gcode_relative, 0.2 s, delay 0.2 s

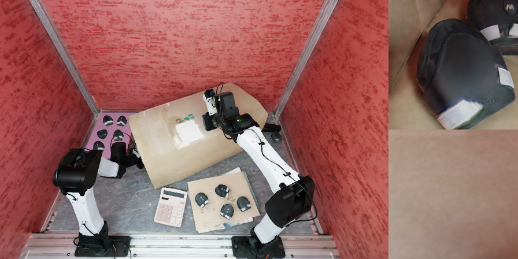R 428 -107 295, 71 33 -62, 42 -91 -1, 0. L 418 182 22, 63 -63 -46, -70 -72 3, 36. Camera -122 -45 878, 64 -1 -77, 0 -100 1

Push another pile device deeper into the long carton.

T1 G91 G1 X0.0 Y0.0 Z0.0 A-0.3 B0.0 C0.0 S0.0
T2 G91 G1 X0.5 Y-0.6 Z-0.6 A0.1 B0.2 C0.1 S35.3
